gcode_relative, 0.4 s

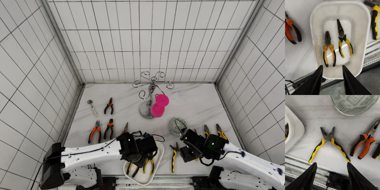R 130 -179 100, 26 10 -96, 33 -94 -1, 68. L 96 85 125, 15 -9 -98, -52 -86 0, 44. Camera -132 57 884, 65 0 -76, -1 -100 -1

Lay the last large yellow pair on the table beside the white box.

T1 G91 G1 X-2.8 Y3.8 Z0.2 A-0.1 B0.0 C1.2 S68.0
T2 G91 G1 X0.3 Y0.6 Z0.1 A0.1 B-0.1 C-0.1 S45.4
